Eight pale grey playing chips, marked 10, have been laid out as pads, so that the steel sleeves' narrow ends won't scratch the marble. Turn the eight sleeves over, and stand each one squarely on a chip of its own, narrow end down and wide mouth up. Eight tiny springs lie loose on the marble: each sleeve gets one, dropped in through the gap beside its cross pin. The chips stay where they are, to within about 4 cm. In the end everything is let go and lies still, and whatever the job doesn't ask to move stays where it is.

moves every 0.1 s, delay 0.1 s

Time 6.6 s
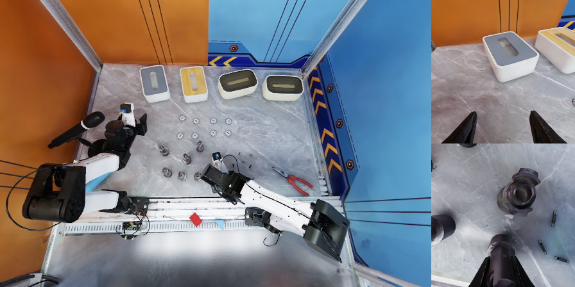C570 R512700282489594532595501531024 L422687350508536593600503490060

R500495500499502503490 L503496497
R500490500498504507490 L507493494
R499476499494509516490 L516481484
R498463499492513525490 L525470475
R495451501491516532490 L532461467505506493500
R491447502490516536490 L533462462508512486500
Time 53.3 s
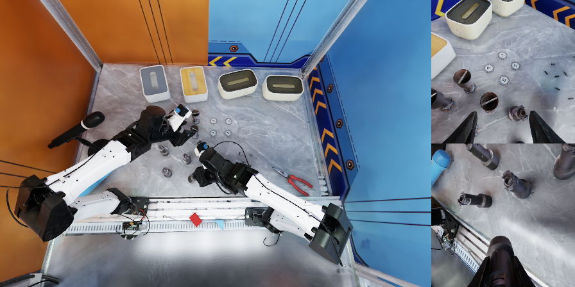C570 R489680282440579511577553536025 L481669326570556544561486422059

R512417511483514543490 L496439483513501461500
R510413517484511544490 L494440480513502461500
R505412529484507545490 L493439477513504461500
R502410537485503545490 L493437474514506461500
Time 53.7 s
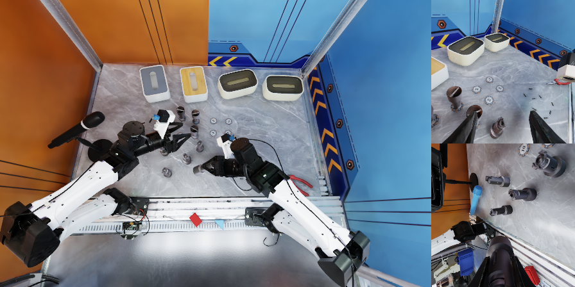C570 R498664288420558515559580503025 L479657318584524549554473420059

R494411543489498543490 L494435473515508462500
R488409548493494541490 L496433471516510463500
R485414540500491535490 L504441478515509468500
R487421531505490529490 L511450484514509472500
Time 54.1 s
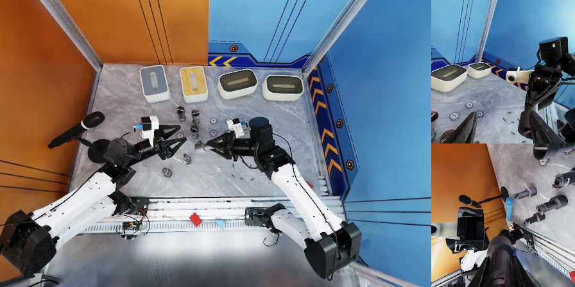C570 R499653305407534515530592474025 L478644310589490544538466414059

R491431515509490522490 L513464491511507479500
R494439507511491517490 L509475497509504484500
R497447501512493513490 L501479499507501488500
R497454499513494510490 L497478498507499491500
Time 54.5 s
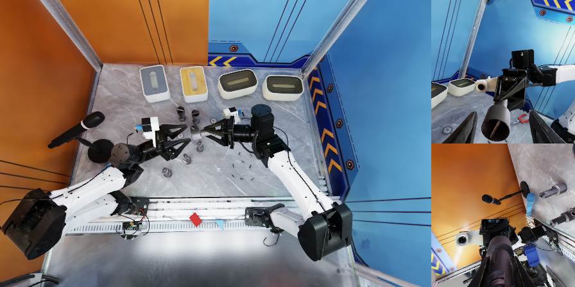C570 R496645313403520511515594469025 L483638308590472534525467409059

R498458498513495508490 L497484500505498494500
R499461498513495507490 L498490502503498496500
R499462498514496506490 L498491503503498496500
R499462498514496506490 L498492503502498497500
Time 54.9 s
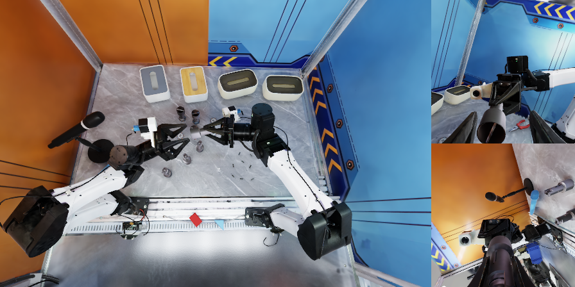C570 R496643313402517509513594468025 L483635307589467533523469408059

R500466498513497506490 L499495504501498498500
R501476498510498504490 L500497504
R501487497506499502490 L500498504
R501492497503500501490 L501498503
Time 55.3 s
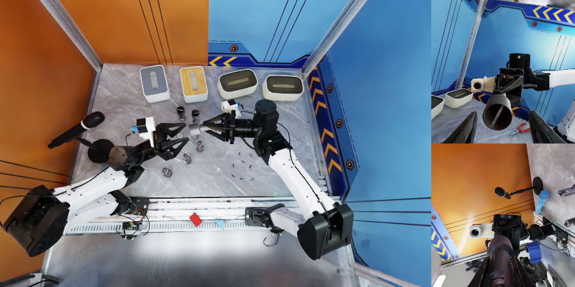C570 R495635313401511507510597477025 L482634307588465533523470407059

R501495498 L501498501
R500497499 L500498501
hold
R500502501
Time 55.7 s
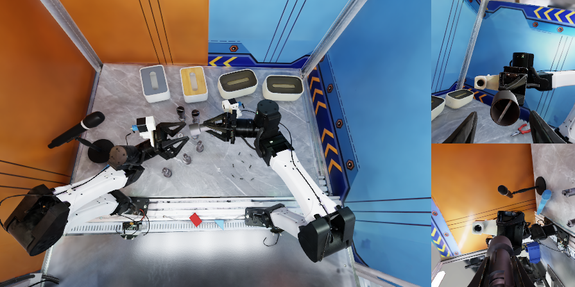C570 R496633312401510507508598480025 L482633307587465534524470408059

R500502502
R500502502
R500502501
R500502501
R500502501
R500502501
R500502501
R500502501
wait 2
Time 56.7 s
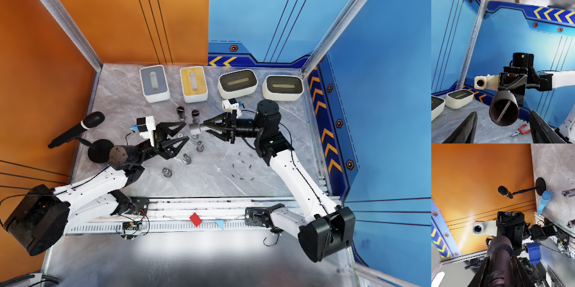C570 R496633312401510508508598480025 L482633307587465534524470408059

L506499501500500500494
L511499502500500500494
L513499503
L508499503
L505498504
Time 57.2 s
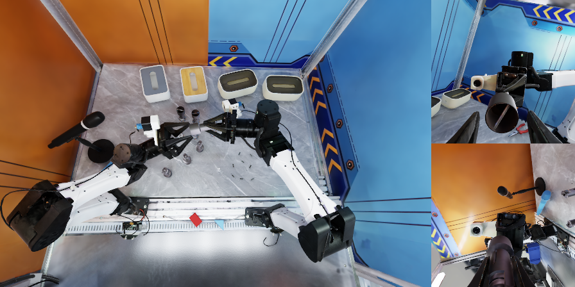C570 R496633312401510508509598480025 L486634308588466532522469407054

L505497504501497499500
L507497504502497499500
L507497504502497499500
L507497504502497499500
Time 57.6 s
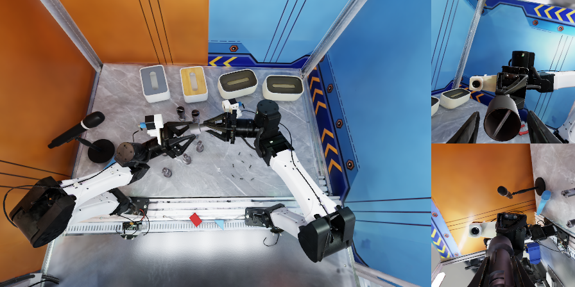C570 R496633312401510508509598480025 L488633309588466532522468408054

L504497503502497499500
L501497503502497499500
L499497502502497500500
L499498502502498500500
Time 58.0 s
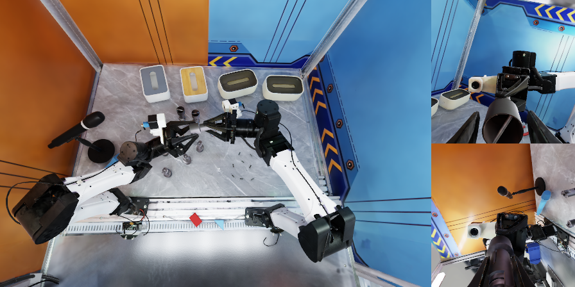C570 R496633312401510508509598480025 L489633309588465533522468408054

L499498502
L499498502
L499499501
hold
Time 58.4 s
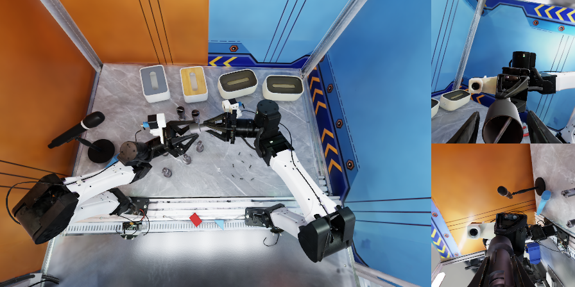C570 R496633312401510508509598480025 L489633309588465533522469407054

hold
hold
hold
hold
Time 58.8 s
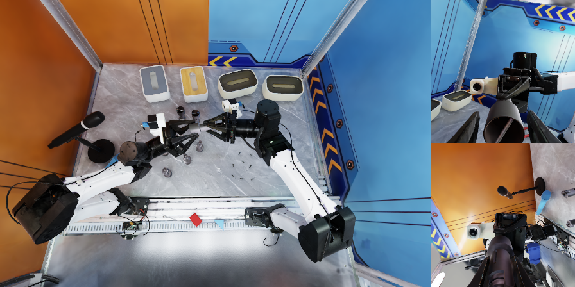C570 R496633312401510508509598480025 L489633310587465533523470408054

L499500500500500500470
L499500500500500500470
L500500500500500500483
L500500499500500500488
